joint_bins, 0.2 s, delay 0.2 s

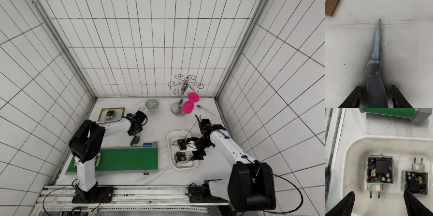R joints 2 79 51 -66 -28 -98, 193 -218 102, -9 47 -88, 99 17 -1, 77. L joints -31 118 75 -33 -23 -55, 395 144 15, 39 21 -90, 45 -89 -1, 43. Camera -54 -65 800, 65 0 -76, 0 -100 0

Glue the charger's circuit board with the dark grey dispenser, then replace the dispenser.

128 128 128 128 128 128 212 128 120 135 114 129 129 53
